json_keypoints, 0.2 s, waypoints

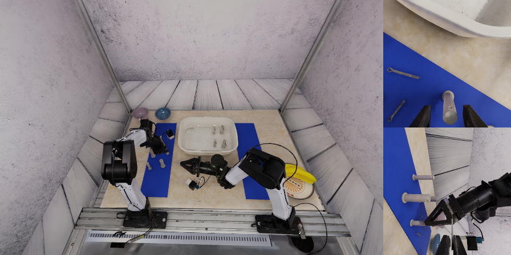R 233 137 124, 18 98 -2, 2 2 100, 2. L 368 260 62, 27 -41 -87, -84 -54 0, 33. Camera -157 50 862, 65 6 -76, 4 -100 -4
{"right": {"points": [211.5, 19.4, 127.1, 233.1, 137.2, 113.2, 233.4, 137.6, 135.3]}, "left": {"points": [336.1, 310.1, 166.4, 345.5, 246.1, 61.9, 390.4, 274.9, 61.9]}}

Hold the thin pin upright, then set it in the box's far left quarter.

{"right": {"points": [211.5, 19.4, 127.2, 233.1, 137.2, 114.3, 233.4, 137.6, 134.3]}, "left": {"points": [335.6, 309.3, 162.2, 343.5, 244.5, 58.0, 389.2, 272.8, 57.7]}}
